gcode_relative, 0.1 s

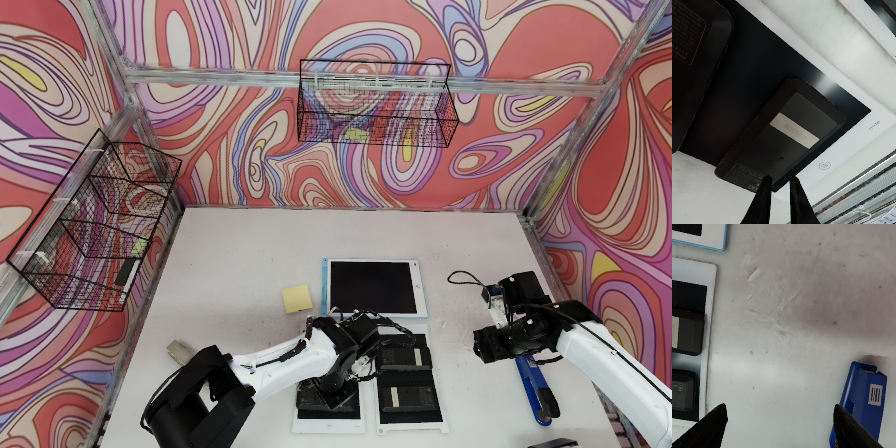R 237 -265 116, 23 3 -97, 16 -99 1, 75. L 168 100 56, -3 3 -100, -83 -56 0, 11. Camera -87 114 894, 66 -4 -75, -3 -100 3

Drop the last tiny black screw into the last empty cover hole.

T1 G91 G1 X0.0 Y0.0 Z0.0 A0.0 B0.0 C0.0 S75.4
T2 G91 G1 X0.1 Y0.3 Z-0.1 A0.0 B0.0 C0.0 S11.1
